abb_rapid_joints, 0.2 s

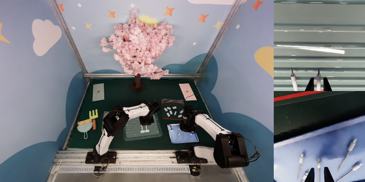R joints 4 73 38 -55 0 17, 177 -296 33, -1 -1 -100, -24 -97 1, 17. L joints -53 120 88 -58 1 -62, 231 -9 21, -2 -1 -100, 14 -99 0, 16. Camera -128 66 883, 63 0 -77, 0 -100 0
T_ROB_R: MoveAbsJ [3.7,73.0,38.0,-55.4,0.2,17.4], vmax, fine, tool0;
T_ROB_R: g_MoveTo 17.4;
T_ROB_L: MoveAbsJ [-53.3,120.4,88.3,-58.1,1.0,-62.0], vmax, fine, tool0;
T_ROB_L: g_MoveTo 15.9;

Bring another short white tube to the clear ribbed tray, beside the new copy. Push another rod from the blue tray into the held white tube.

T_ROB_R: g_MoveTo 17.3;
T_ROB_L: MoveAbsJ [-53.1,119.6,90.5,-61.4,1.2,-61.4], vmax, fine, tool0;
T_ROB_L: g_MoveTo 16.4;
